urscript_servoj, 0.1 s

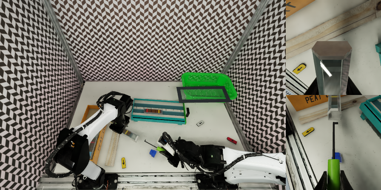R joints 74 56 36 -22 12 9, 111 -24 157, 37 64 -67, 87 -50 1, 18. L joints -26 87 68 -70 -2 -87, 240 196 127, 3 3 -100, 87 -50 1, 37. Camera -129 80 883, 63 -1 -77, -1 -100 1
servoj([1.2981, 0.9830, 0.6256, -0.3857, 0.2031, 0.1518]) # right
rq_move(207) # right
servoj([-0.4505, 1.5147, 1.1852, -1.2148, -0.0301, -1.5136]) # left
rq_move(154) # left

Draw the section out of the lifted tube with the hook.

servoj([1.2949, 0.9689, 0.6289, -0.4044, 0.1997, 0.1499]) # right
rq_move(250) # right
rq_move(187) # left
